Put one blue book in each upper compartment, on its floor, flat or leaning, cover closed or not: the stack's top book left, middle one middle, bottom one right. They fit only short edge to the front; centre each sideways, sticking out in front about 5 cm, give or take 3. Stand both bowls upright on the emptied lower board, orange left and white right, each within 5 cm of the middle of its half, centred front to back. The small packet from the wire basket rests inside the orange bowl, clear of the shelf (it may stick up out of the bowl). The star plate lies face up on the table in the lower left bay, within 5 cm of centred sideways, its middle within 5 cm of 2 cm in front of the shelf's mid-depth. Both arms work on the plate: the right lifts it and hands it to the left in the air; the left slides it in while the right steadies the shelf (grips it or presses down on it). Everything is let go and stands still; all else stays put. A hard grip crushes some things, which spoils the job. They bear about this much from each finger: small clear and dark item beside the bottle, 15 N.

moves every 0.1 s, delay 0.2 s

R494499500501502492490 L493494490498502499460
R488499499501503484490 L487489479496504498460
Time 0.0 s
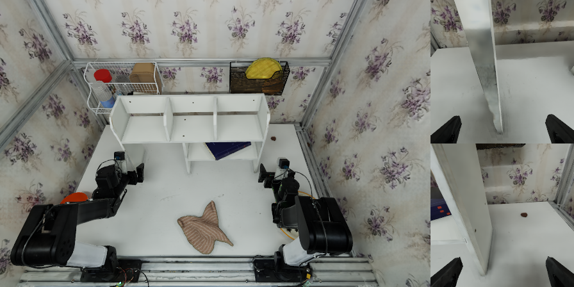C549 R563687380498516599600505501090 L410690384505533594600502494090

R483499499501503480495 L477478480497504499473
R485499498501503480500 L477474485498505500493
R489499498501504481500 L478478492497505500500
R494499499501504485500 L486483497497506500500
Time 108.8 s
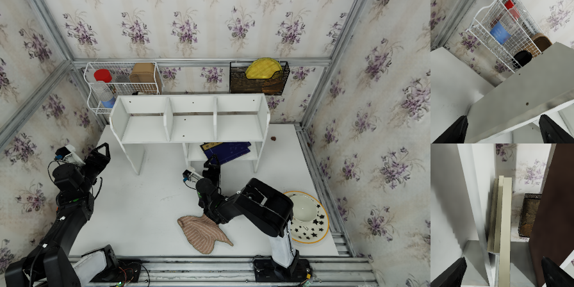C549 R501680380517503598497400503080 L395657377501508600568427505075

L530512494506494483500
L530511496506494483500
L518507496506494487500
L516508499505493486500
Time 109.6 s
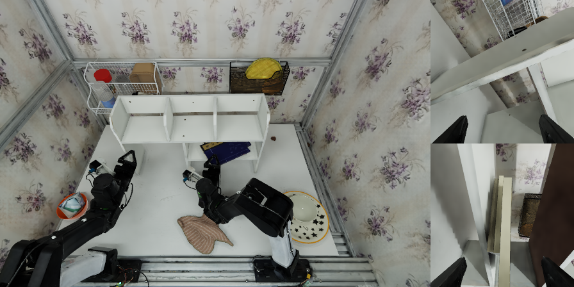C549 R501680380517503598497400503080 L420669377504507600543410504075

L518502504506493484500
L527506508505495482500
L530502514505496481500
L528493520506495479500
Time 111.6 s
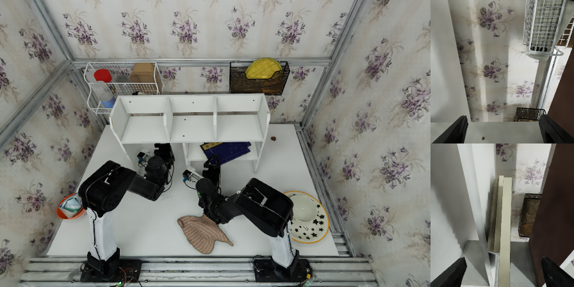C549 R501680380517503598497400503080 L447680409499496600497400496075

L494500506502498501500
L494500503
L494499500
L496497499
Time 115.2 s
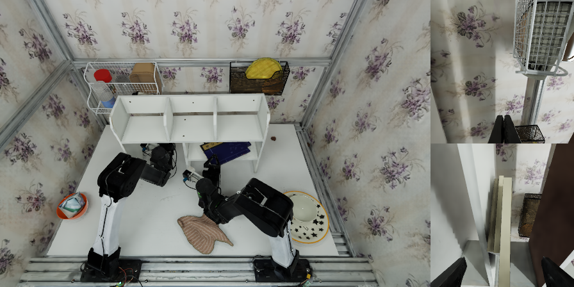C549 R501680380517503598497400503080 L445676428490478597494403477000

L500481523513497502500
L500482522512496503500
L501483521511496505500
L502484519510494508500
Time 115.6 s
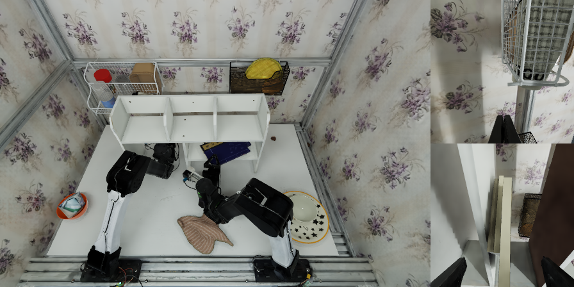C549 R501680380517503598497400503080 L444671435487466593495406465000

L502486518508493510500
L502487516507494510500
L502488515506494509500
L502490513505496507500
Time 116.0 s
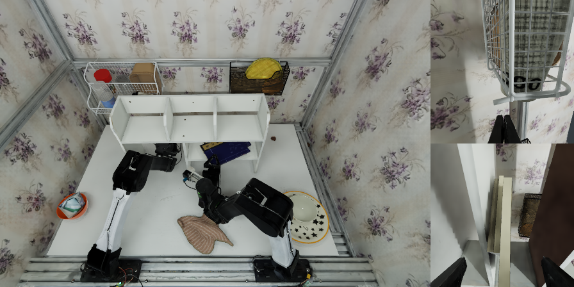C549 R501680380517503598497400503080 L444664442484453587501412453000

L503491513505497506500
L504493512504498505500
L505493513504498505500
L505499510502499505500
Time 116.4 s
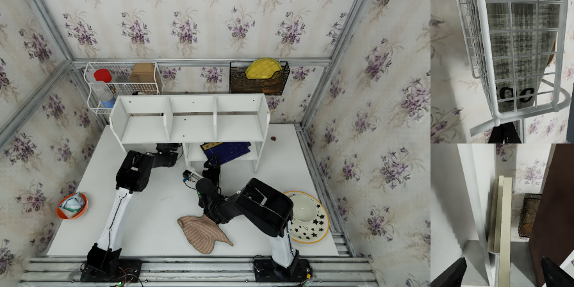C549 R501680380517503598497400503080 L443659446481446582507416446000

L505503509499500505500
L505508507497501505500
L506508507497501504500
L506507506498501504500
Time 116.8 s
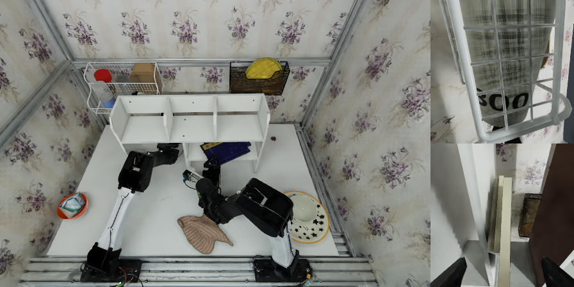C549 R501680380517503598497400503080 L443656447480442579509419442000

L507507506498501504500
L506507505498501504500
L505505504498501503500
L503501502
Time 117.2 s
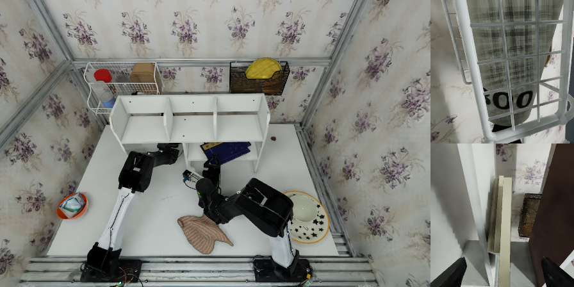C549 R501680380517503598497400503080 L443657448480442579510419443000

L502498500
L500498500
L500498499
L500498499
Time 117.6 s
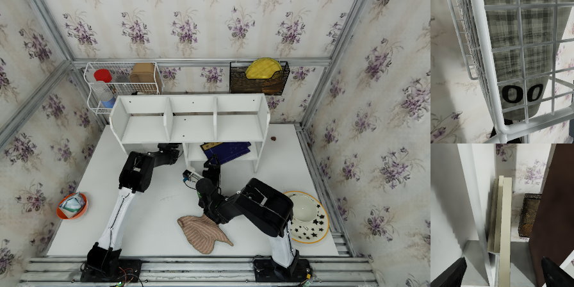C549 R501680380517503598497400503080 L445659449483443581512418445000

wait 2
L496499499
L493499499
L491499499
L488500499
L488500498
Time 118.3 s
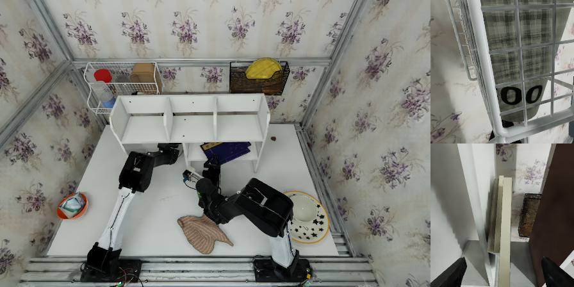C549 R501680380517503598497400503080 L444659449483443580512418444000

L489499497
L493496497
L492493496502502498500
L491491495503502498500
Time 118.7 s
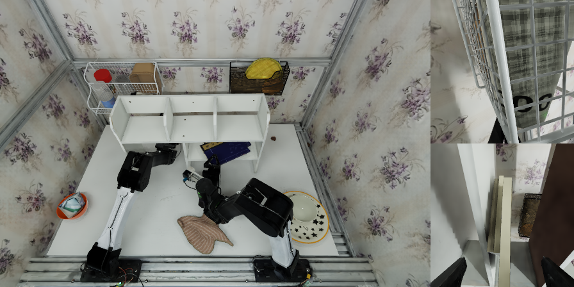C549 R501680380517503598497400503080 L441661450482444581514417446000

L492491495502502498500
L493489495503501498500
L494487495503500497500
L494485495503500497500
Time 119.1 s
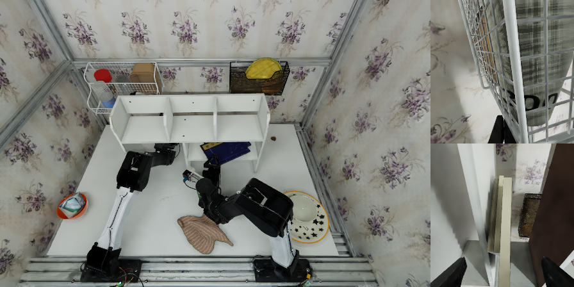C549 R501680380517503598497400503080 L440662450484445582513417446000

L493485495503500497500
L494485495503500497500
L494485495503500497500
L495484495504500498500
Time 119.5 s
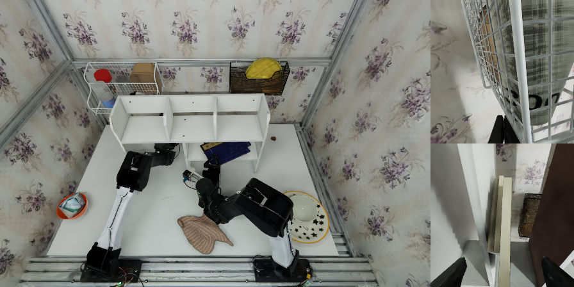C549 R501680380517503598497400503080 L440663450484445582513416447000

L498484495504500498500
L499484496504500498500
L498485496504499499500
L499485496504499499500
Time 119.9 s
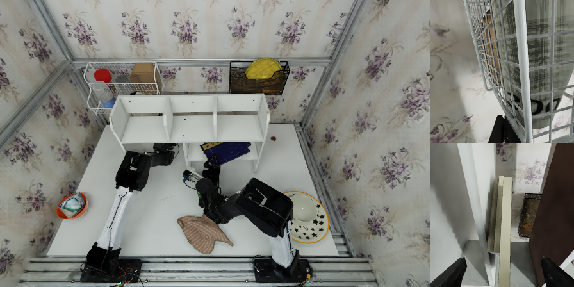C549 R501680380517503598497400503080 L439663450484446582512416447000

L499485495504499499500
L498486496504499499500
L498486496504499499500
L498486495504499499500
L499486495504500499500
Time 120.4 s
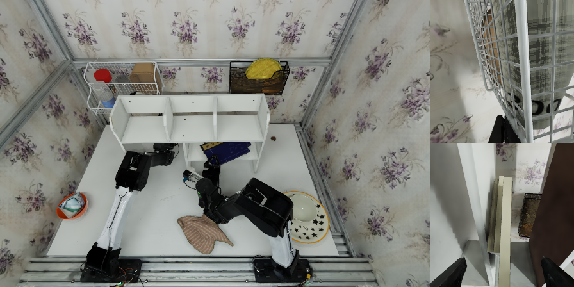C549 R501680380517503598497400503080 L439663450484446583512416447000

L499487496504500499500
L499487496504500500500
L499487496504500500500
L499487496504500500500
L499487495504500500500
L499488495504500499500
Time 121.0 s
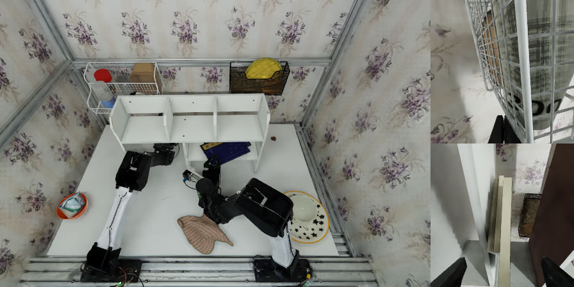C549 R501680380517503599497400503080 L439663450483447583512415448000

L499488495505500499500
L499488494505500499500
L499488494505500499500
L499488494505500499500
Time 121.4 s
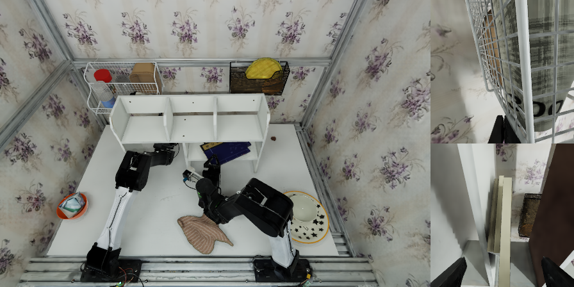C549 R501680380517503599497400503080 L439663450483447583512415449000

R500499500500496500460 L504492496503500499500
R501499501500492500460 L510496498502500499500
R501499500500492500460 L515498494501500498500
R501495500501495501460 L519499490
R500489501502497502468 L517506483498503497500
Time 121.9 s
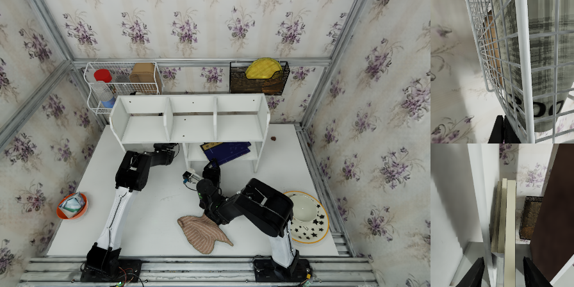C549 R500681380514504599497400504041 L439663451483448583512415449000

R500497500500498499491 L518513476496505497500
R501502500499499498492 L519522468492509494500
R501501500499499498492 L518529465490512490500
L516555468480512492500
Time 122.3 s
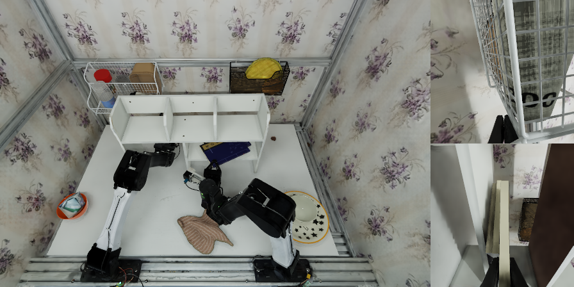C549 R500680380511502599499400502009 L440661447481451585511413453000

R501502500 L513568472474511494500
R501501500 L512562481476509496500
R502501500 L513560478475508497500
R502502500 L514559474473507499500
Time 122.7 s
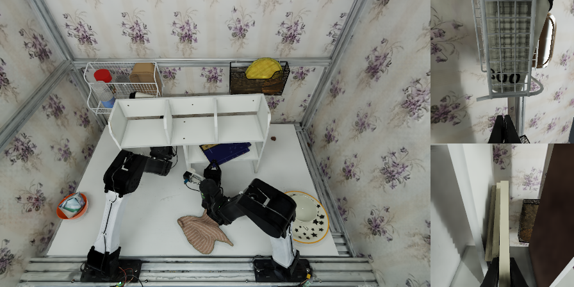C549 R500680380510502600499400502009 L441664434485460591501408460000

R502502500 L514559471472507500500
R502499499501501499492 L514553469473506501500
R501496498 L512547466475505502500
R501493497502501499492 L508543461476504502500
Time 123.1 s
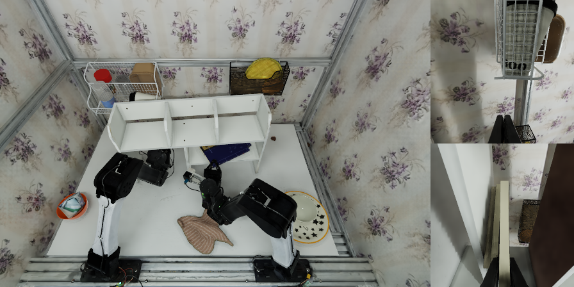C549 R500680380509502600498400503009 L442669425489472595497404471000

R501493497 L506536472481502501500
R501492495 L503533472483501502500
R500493494 L501535468482500503500
R499493492 L499536459480500504500
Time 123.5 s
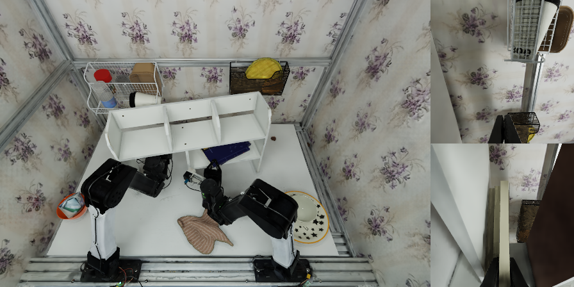C549 R501678380509501600497400502009 L445673412496486599498401486000

R499494494 L499533467483500503500
R500495495 L498532467482497508500
R498499496 L495540465478494514500
R498493497503501504492 L497573474470494518500
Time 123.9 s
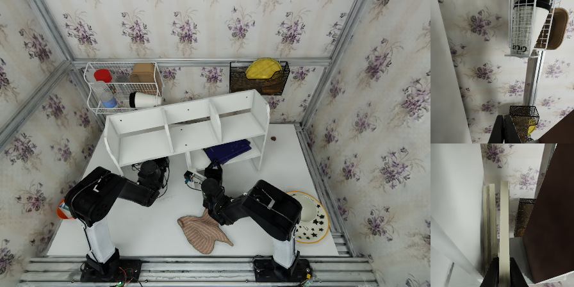C549 R501677379510502600495400502009 L444669400497489599497401489000

R498491498503501505492 L499561485476496514500
R498491499504501505492 L497560489475495519500
R500491499504501505492 L495559485472493525500
R500491500504502505492 L492558480469492530500
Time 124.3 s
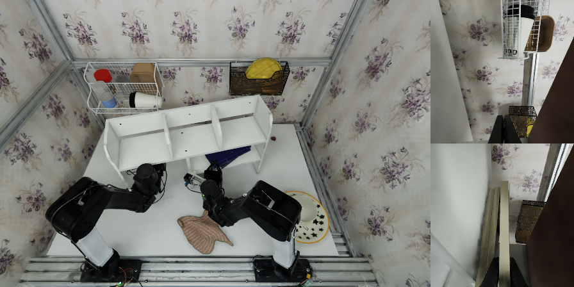C549 R501679378509503600493400504009 L442668393493495600503400495000

R500492500503501505492 L489554478469491533500
R501493501503501504492 L483550477469491536500
R500495501502501503492 L477547477469489537500
R500497502 L472545476469489538500
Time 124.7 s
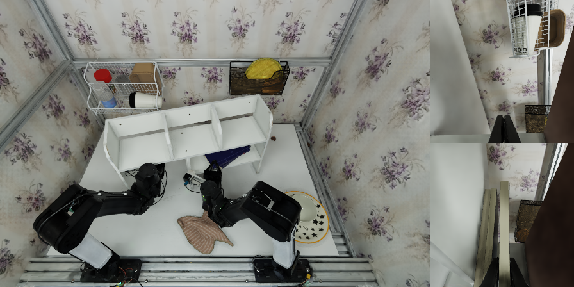C549 R500677377509501600495400502009 L442671389490507599518402509000

R501499502 L469543476469488538500
R501501502 L467538477469488536500
R501502502 L467535477469488536500
R499502501 L464536477466489540500
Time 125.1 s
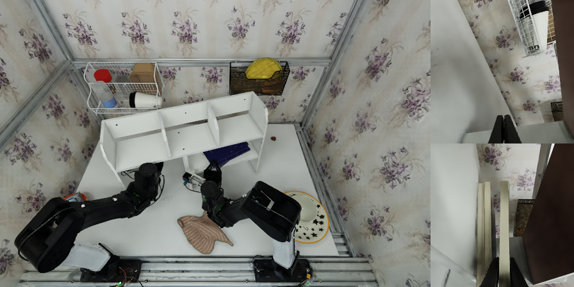C549 R500676377509499600498400500009 L438673383485520597538410524000

R498503501 L462538475464490543500
R498503500 L460539473462491544500
R499504500 L456537471461492545500
R499505499498499498492 L453532470461492545500
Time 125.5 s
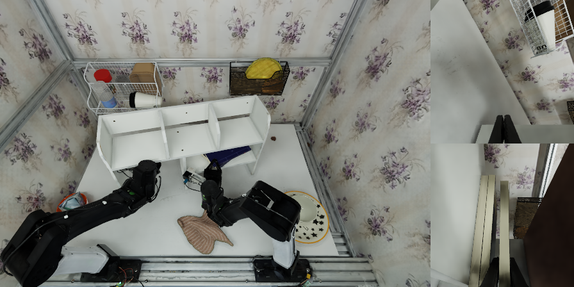C549 R501675378511499599499400499009 L435673380481530593548420536000

R499506499498499497492 L451527470462493544500
R500507499498499497492 L449521470463494542500
R501509499497499496492 L448519469462494541500
R502511499496500495492 L447517467462495540500
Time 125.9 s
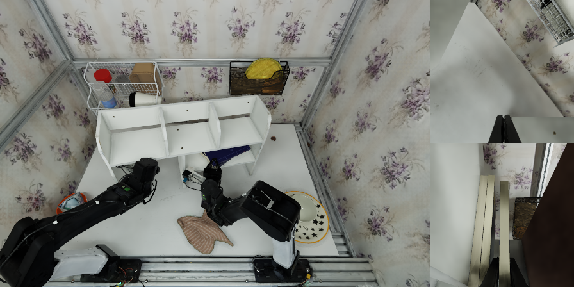C549 R500674378510497599501400497009 L430676375475545586564441549000

R503513498496500494492 L447514467463496538500
R504513499496501494492 L446510466464497536500
R504514499496501494492 L446506466465497533500
R504513499496502494492 L447502467466498531500
